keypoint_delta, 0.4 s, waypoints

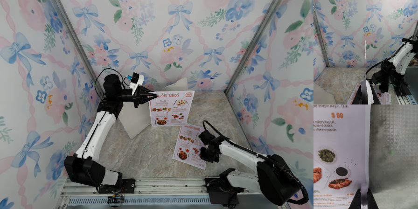R 301 871 261, 1 100 -1, 95 -1 -32, 8. L -18 431 410, 100 0 0, 0 -2 -100, 8. Camera 885, -1 77 64, 100 2 0

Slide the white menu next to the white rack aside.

R511494522505500490491501508 L500500500500501508500500492
